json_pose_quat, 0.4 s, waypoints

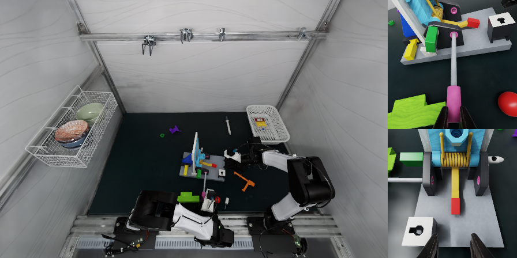R 278 -130 78, 11 82 -57, 99 -14 -1, 34. L 98 -1 61, 87 1 -50, -13 -96 -25, 15. Camera -134 37 862, 65 1 -76, 0 -100 -1
{"right": {"position": [0.278, -0.130, 0.078], "rotation": [0.307, -0.669, -0.580, -0.349], "gripper": 0.034}, "left": {"position": [0.098, -0.001, 0.061], "rotation": [0.073, -0.858, 0.121, -0.495], "gripper": 0.015}}

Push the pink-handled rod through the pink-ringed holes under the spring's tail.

{"right": {"rotation": [0.308, -0.670, -0.579, -0.348], "gripper": 0.033}, "left": {"position": [0.110, -0.003, 0.059], "rotation": [0.074, -0.857, 0.124, -0.495], "gripper": 0.000}}
